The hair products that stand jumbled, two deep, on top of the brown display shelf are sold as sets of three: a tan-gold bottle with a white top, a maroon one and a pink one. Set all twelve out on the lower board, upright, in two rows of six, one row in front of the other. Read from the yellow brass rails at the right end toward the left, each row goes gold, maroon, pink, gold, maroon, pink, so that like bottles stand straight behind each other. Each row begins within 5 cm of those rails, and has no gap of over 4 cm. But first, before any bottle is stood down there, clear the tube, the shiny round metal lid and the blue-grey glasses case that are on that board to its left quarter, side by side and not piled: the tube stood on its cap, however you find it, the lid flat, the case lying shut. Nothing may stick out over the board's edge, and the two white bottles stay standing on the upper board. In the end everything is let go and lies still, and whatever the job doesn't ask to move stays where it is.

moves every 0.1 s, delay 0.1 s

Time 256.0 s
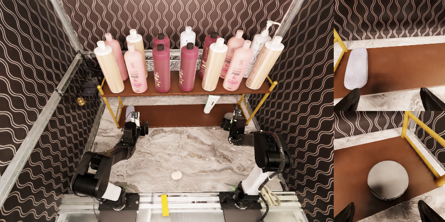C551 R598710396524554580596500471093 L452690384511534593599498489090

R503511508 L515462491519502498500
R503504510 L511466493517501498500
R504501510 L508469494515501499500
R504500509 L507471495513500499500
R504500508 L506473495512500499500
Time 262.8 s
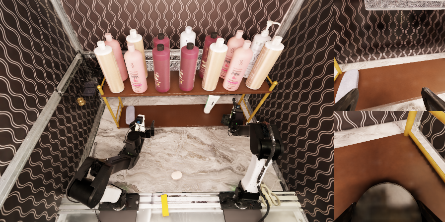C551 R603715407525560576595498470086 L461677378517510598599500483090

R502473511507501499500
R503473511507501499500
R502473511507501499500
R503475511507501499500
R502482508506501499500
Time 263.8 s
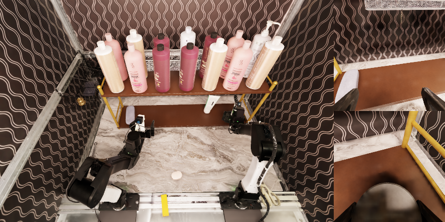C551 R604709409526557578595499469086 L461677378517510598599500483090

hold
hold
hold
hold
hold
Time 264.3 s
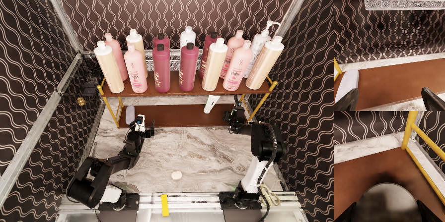C551 R604708410527555579595499469086 L461677378517510598599500483090

R500502499
R500502499
R489503494500499500500
R478502489
R464503487500496500500
R455503486499495500500
R454499488500495500500
R456498490500496500500
R458499490500497500500
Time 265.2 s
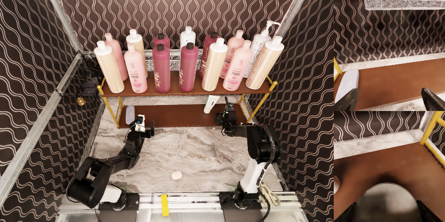C551 R588709408521555581597499476086 L461677378517510598599500483090

R459501491499497500500
R474502491
R474503491498499500500
R471503492498499499500
R462503493498498499500
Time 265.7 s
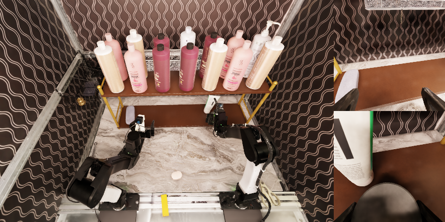C551 R573708407516554583598500481086 L461677378517510598599500483090

R469504494498498499500
R471505496497499499500
R472509495496499499500
R465512495496499498500
R471516494495498498500
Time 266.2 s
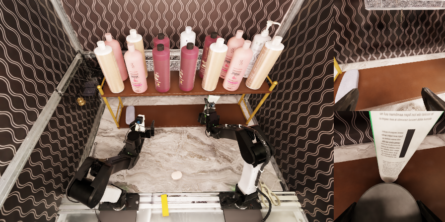C551 R556704407511551585599502486086 L461677378517510598599500483090

R471519493494498497500
R473519493493499497500
R466517494494499497500
R472517493494499497500
R472519493494498496500
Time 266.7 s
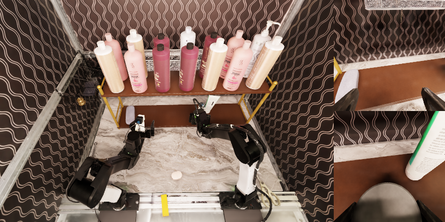C551 R543704407507551586600502491086 L461677378517510598599500483090

R473520494494499496500
R466519495494498496500
R473518493494498496500
R472518494494497496500
R473519496494497495500
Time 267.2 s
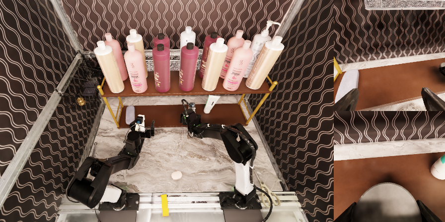C551 R528704407502551586600503496086 L461677378517510598599500483090

R466520499495497495500
R473521495495497495500
R477522500494498495500
R483522505494500495500
R483520511495501495500
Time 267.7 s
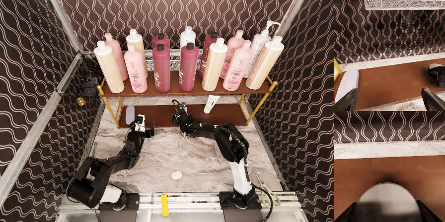C551 R514704410498551586600503501086 L461677378517510598599500483090

R484522507494501495500
R489523500494500494500
R497528496494500494500
R503532494494501494500
R505533495494501494500
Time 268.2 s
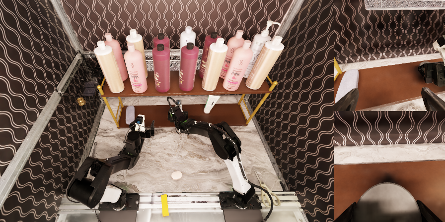C551 R509705413498551586600503501086 L461677378517510598599500483090

R505533496495501495500
R504530496495501496500
R504527497496501496500
R504527497497501497500
R504524498497500497500
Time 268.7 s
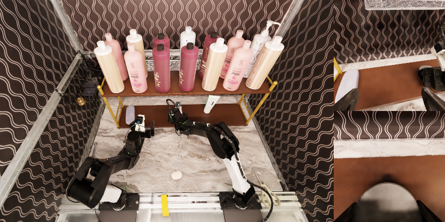C551 R509710413499553585600501501086 L461677378517510598599500483090

R504522497497500497500
R504520497497500497500
R505521496497500496500
R505521496496500496500
R506522495496500496500
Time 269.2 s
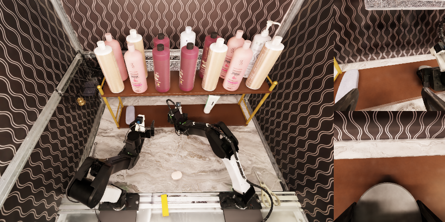C551 R509711413498552585600502501086 L461677378517510598599500483090

R505521495496500496500
R505516496497501497500
R504509497498501498500
R503503498
R503501499
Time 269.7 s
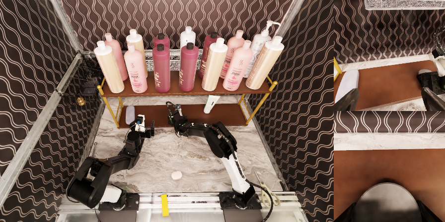C551 R509716412500555584600499500086 L461677378517510598599500483090

R502500499
R502500499
hold
R502501499
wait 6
R501500499499500499514
R500501499499500499507
R500500499499499499506
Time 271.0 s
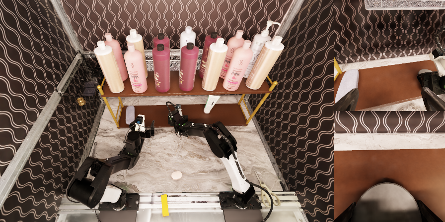C551 R510716412502555584600499499092 L461677378517510598599500483090

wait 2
R498501498
R498490491
R498478484
R502465479502498500500
R501453479507497502500
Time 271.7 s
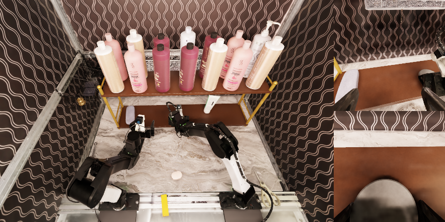C551 R512715409503557582600496499092 L461677378517510598599500483090

R500442483513496504500
R496446494514497505500
R504449496517497507500 L504503502498501500500
R512453494518497507500 L509506505497503501500
R523455489519496506500 L513509507496504502500
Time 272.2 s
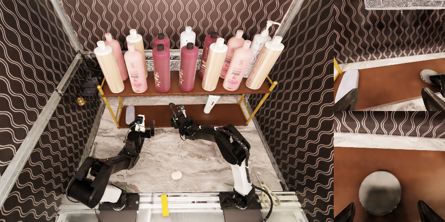C551 R516706400500555584600494504092 L461678379517511598599500483090

R514453498519496508500 L513505507497504501500
R514447501521496510500 L520504511496507502500
R517447500521495510500 L526507514495510502500
R523450493521495509500 L532512517493512503500
R516452498519495509500 L528511512494510503500
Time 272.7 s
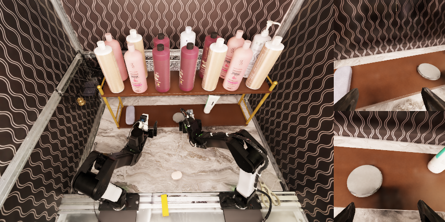C551 R530700391496546589599493508092 L467684383523520595597501476090

R515450498520495509500 L529513511493511504500
R516450495521494509500 L530513512493512504500
R524451490521494508500 L534516516492513505500
R517453495520495508500 L528513512493511504500
R516450495520494508500 L529514511493512505500
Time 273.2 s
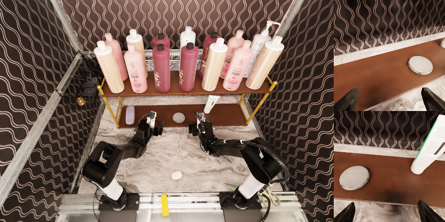C551 R540694386492536593599495511092 L476690388532530590594502466090

R517451493521493507500 L530516512492512505500
R524451487521493507500 L535519515491514505500
R517454493519494506500 L528515510493511504500
R510455495519494506500 L529517509492512505500
R507458496518494506500 L532519511491513505500
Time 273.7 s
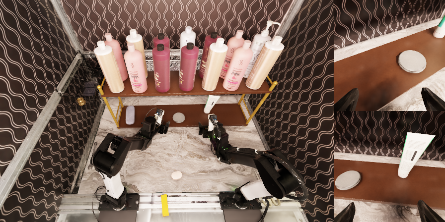C551 R552687381488525596599496513092 L485697393541541582589502455090

R509463494516494505500 L536520515490514505500
R506465497515495505500 L534524513490514505500
R499466501514496504500 L529526509491512505500
R494470502512496504500 L525525507492511504500
R494473502511497504500 L522522506493510504500
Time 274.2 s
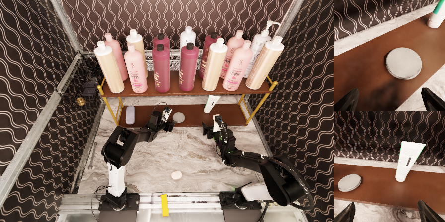C551 R555684379484519597598497517092 L497707399548553570582500443090

R495473503510498504500 L517513504496508502500
R496473503511498504500 L514509504498506501500
R497475503510499503500 L512508503499504500500
R498478502509499503500 L511508505500503500500
R498484502506500502500 L511507505
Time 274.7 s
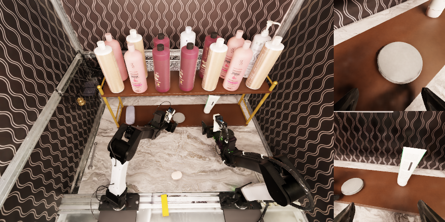C551 R555680379481513597598498519092 L500713401550557565579499439090

R500489501504500502500 L510505506
R500495501 L511502507502502499500
R501498501 L511501508503502499500
L510500507503502499500
L508499506
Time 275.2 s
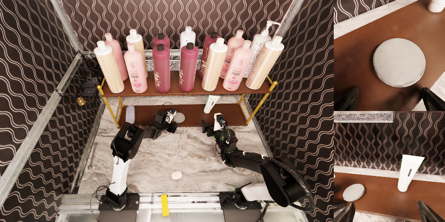C551 R554677380481509598598499519092 L502716402550558564579499439090

L506499504
L505499503
L505499503
L506499503
L505499503
L504499502
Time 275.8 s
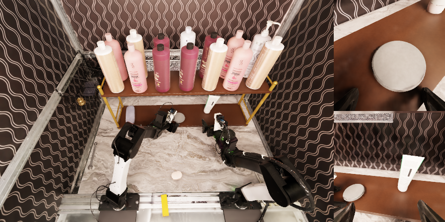C551 R554677380481509598598499519092 L503716403551557565579500438090

hold
hold
hold
L505501502
L510502504
L514503506
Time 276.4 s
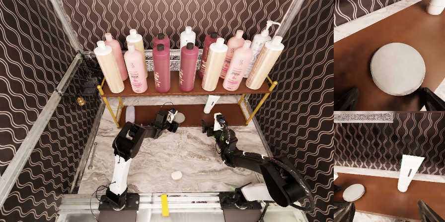C551 R554677380481509598598499519092 L504716403552556565578500438090

L514504506
L512504507
L509505508498498501500
L505505509497497501500
L503505509497497502500
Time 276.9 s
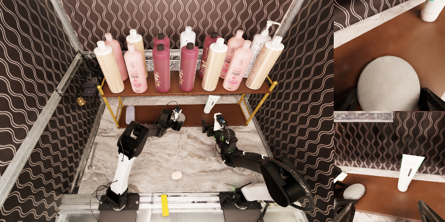C551 R554677380481509598598499519092 L511715407555554564576500435090

L501504508497497502500
L499504504497497502500
L499505503497497502500
L499505504497497501500
L501504506498497501500
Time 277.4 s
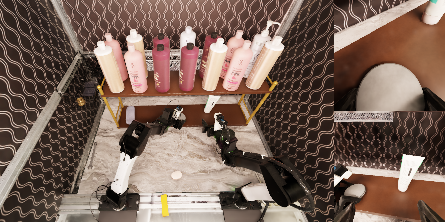C551 R554677380481509598598499519092 L514716409554555564576500435090

L500504506498497501500
L498504504498497501500
L497504502497497501500
L496504501497497501500
L495504501498497501500
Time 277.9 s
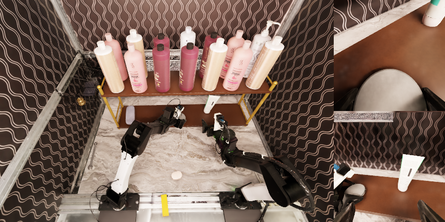C551 R554677380481509598598499519092 L515716411555554564576500435090

L495504501498497501500
L495504500498497501500
L495504500498497501500
L496504500498497501500
L496503500498498501500
L496504499
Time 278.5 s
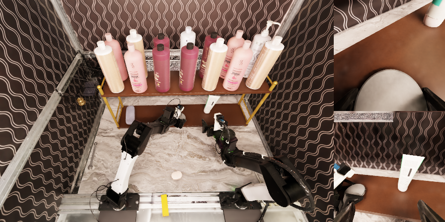C551 R554677380481509598598499519092 L515716411554555564577500436090

L497504499
L498504498
L498504498
L499504498
L499503498
L499503498
L499503498
L499503498
L499503497
L499503498
L499503498499500501495
L499503498499500501495
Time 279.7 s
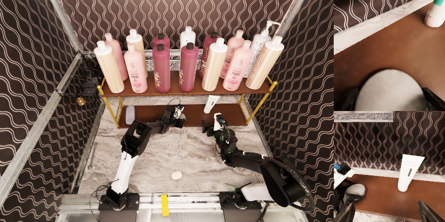C551 R554677380481509598598499519092 L515716411553555564577500437089

L499503498499500501490
L499503498499500501490
L500503497499500501495
L500503497499501501495
L499495498499500501495
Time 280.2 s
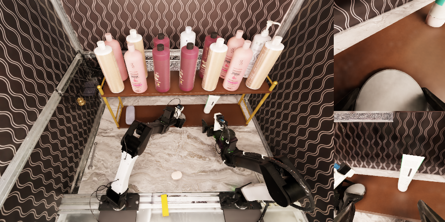C551 R554677380481509598598499519092 L515716411553555565578500437086

L499488498499500501505
L499479499
L500473500
L501474502
L504474504503500497500
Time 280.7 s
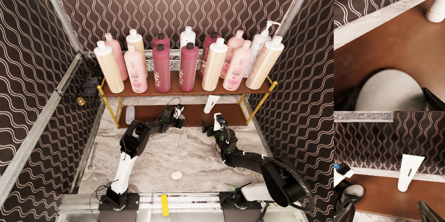C551 R554677380481509598598499519092 L513716409551560562578499437086

L505474506505500496500
L505474508506500496500
L505474508506500496500
L505474508506500496500
L505474508507500496500
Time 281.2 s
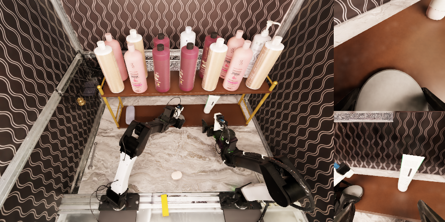C551 R554677380481509598598499519092 L513716409550562561578499437086

L506475508507500496500
L506475509507500496500
L505476509507500496500
L505478509507500496500
L504483507506501497500
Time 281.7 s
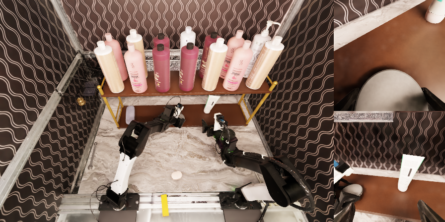C551 R554677380481509598598499519092 L513713409550561562578499437086

L504490505504501498500
L502496503
hold
hold
L500503499
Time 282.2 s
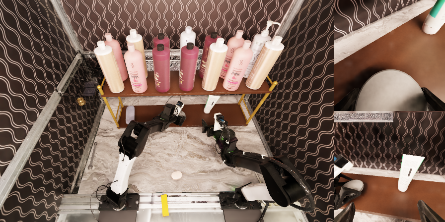C551 R554677380481509598598499519092 L514709411552556564578499437086

L500503499
L500503499
L500503499
L500503499
L500503499
L500503499
L500503499
L497503500500497500500
L492503501500495500500
L482503504499488500500
L472504506499481500500
L464504507499476500500
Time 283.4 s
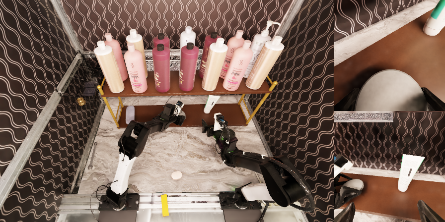C551 R554677380481509598598499519092 L512709412549556567581500441086

L458501509499472500500
L455497511500470499500
L453496512501469499500
L450498512501468500500
L449500511500468500500
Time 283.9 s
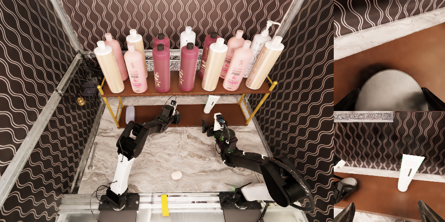C551 R554677380481509598598499519092 L502709415529556577593500464086

L448502510500467500500
L447503508499467500500
L447503507499467501500
L447503508498467501500
L448502508499467502500
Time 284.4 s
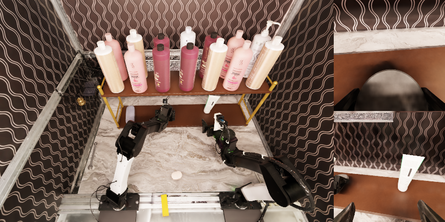C551 R554677380481509598598499519092 L487708419503555583600499497086

L448505507498467502500
L446514504496467503500
L446523502494467504500
L445529500493467504500
L444532497492468505500
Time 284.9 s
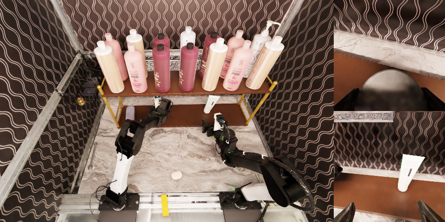C551 R554677380481509598598499519092 L474701425477552582595494531086

L445530495492468505500
L445527495492467505500
L446525495492467505500
L446526492492468506500
L456528486491475507500
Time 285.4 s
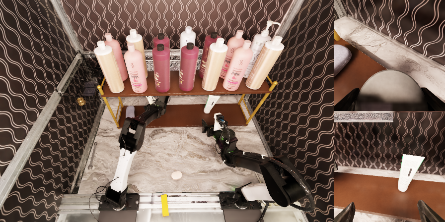C551 R554677380481509598598499519092 L460702431453554570579491561086

L459532483490476508500
L464532482489477508500
L468530485490479508500
L469533482490484508500
L472534479489488509500
